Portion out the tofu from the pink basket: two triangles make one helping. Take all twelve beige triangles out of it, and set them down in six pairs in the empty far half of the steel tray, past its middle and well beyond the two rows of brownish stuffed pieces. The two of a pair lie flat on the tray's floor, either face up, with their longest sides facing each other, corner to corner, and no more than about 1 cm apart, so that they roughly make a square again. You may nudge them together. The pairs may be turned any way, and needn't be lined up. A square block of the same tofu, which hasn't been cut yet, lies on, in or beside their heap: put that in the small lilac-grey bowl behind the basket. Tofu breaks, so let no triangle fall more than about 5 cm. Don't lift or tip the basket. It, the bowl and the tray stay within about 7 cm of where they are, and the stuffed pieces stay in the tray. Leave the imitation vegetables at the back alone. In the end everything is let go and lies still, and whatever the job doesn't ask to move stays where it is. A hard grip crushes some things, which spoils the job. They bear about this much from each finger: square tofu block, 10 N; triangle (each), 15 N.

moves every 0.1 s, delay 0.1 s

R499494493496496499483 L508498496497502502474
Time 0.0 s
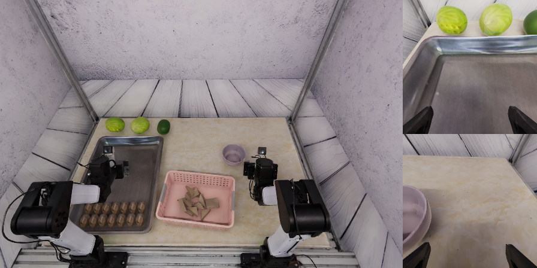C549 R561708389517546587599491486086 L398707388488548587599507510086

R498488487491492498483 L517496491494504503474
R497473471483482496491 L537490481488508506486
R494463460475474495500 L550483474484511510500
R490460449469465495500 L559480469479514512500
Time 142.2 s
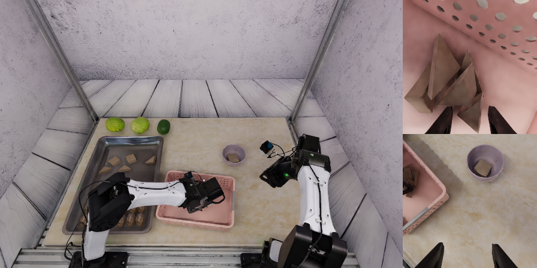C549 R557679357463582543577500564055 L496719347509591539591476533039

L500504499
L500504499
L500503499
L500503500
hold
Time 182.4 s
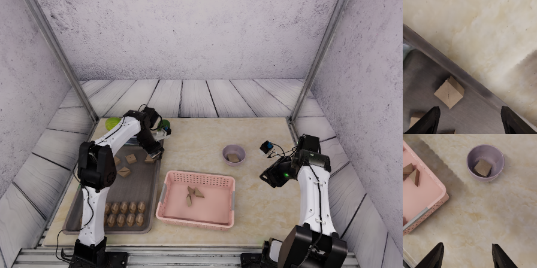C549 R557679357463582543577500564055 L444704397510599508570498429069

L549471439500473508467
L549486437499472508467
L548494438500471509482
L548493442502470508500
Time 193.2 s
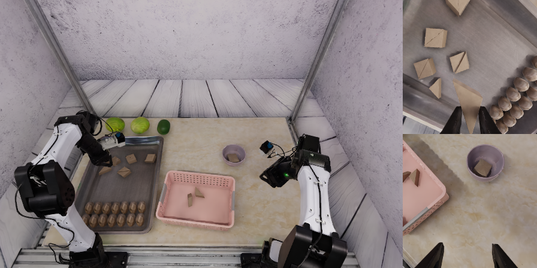C549 R557679357463582543577500564055 L397689374520598507557495418017

L450507506508537488500
L473529500505530488500
L491547498502523488500
L508551498501516490500
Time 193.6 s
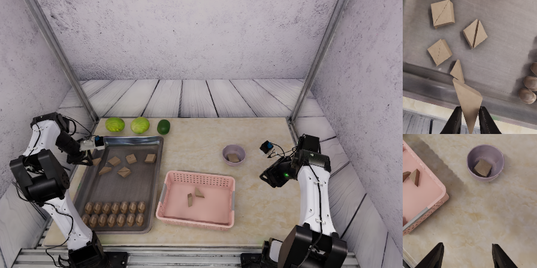C549 R557679357463582543577500564055 L377695377527596504531495405017

L515548503503510492500
L514530506505506494500
L513515509506503494500
L512504509505502494500
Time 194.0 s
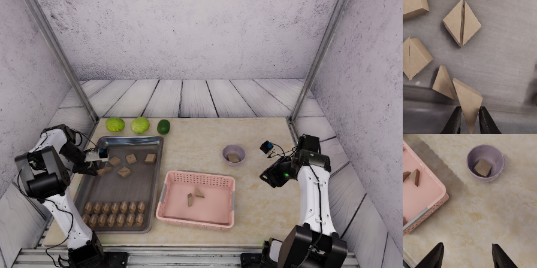C549 R557679357463582543577500564055 L378709375530595499522492403017

L512502505503501494500
L512501501502501493500
L513501500501501493500
L513501499501501493500
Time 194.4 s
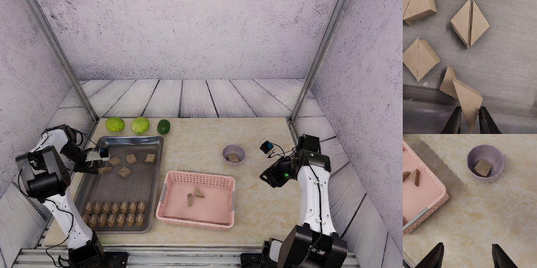C549 R557679357463582543577500564055 L377710378529596502521495402017

L513500499500501493500
L511500499500501494500
L508499499500501496500
L505500498
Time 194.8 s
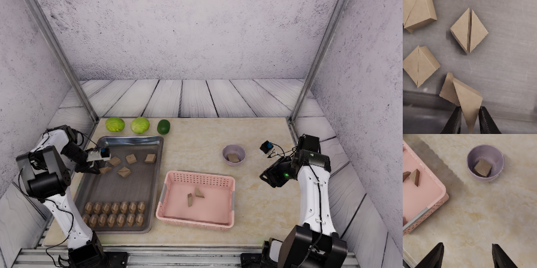C549 R557679357463582543577500564055 L380710378533594502520495402017

L503500497
L501500497
L501500497
L500500498
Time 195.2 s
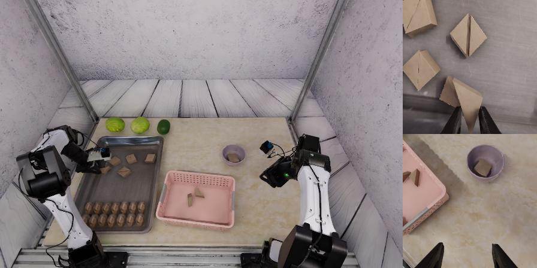C549 R557679357463582543577500564055 L381710378535594502520495402017

hold
hold
hold
hold
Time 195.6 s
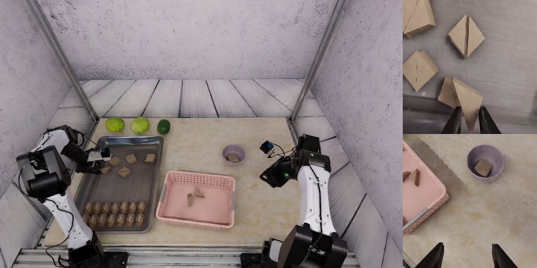C549 R557679357463582543577500564055 L381710377535594502520494402017

hold
L500502500
L500503500
L502506501
L503508502
L502511503
L500513504
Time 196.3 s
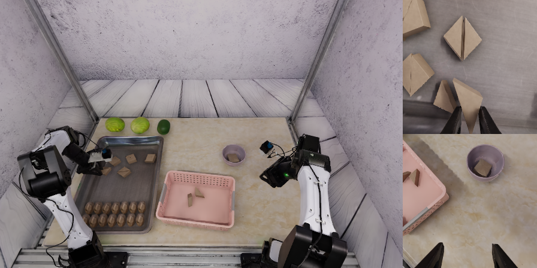C549 R557679357463582543577500564055 L382712376536593499518492402017

L498514505
L497514505503499501500
L497511505503499501500
L497508505503499501500
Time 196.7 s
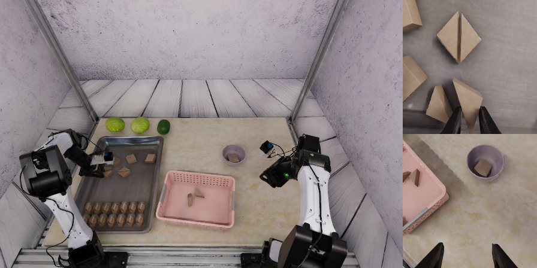C549 R557679357463582543577500564055 L383715376536593499518492402017

L497504506503499501500
L497502506503499501500
L497501505502499501509
L497501504502499501509
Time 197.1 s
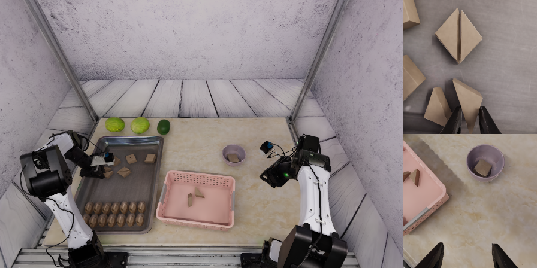C549 R557679357463582543577500564055 L383717376536593500518493402019

L497501504502499501506
L498501504
L498501503
L499500501
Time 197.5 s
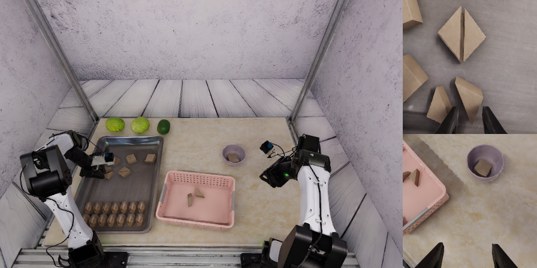C549 R557679357463582543577500564055 L382717377535594501518494402026

L499497500
L500493500
L500483500
L500474500
